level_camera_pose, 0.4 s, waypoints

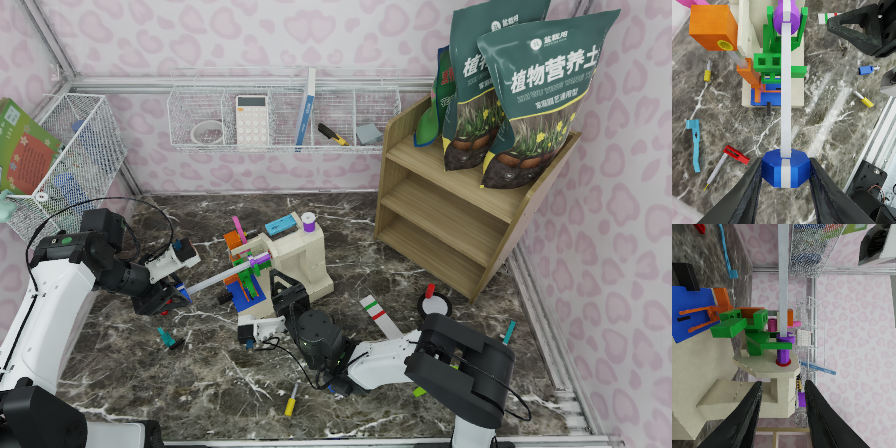R -130 685 419, -53 1 85, 0 -100 1, 44. L -321 677 389, 44 86 25, 51 -2 -86, 44. Camera 879, -1 77 64, 100 1 0
R467671355447501585500400501044 L420669347544586525551498414044

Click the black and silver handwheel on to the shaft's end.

R468671354447501585500400501044 L421669348544586525551499414000
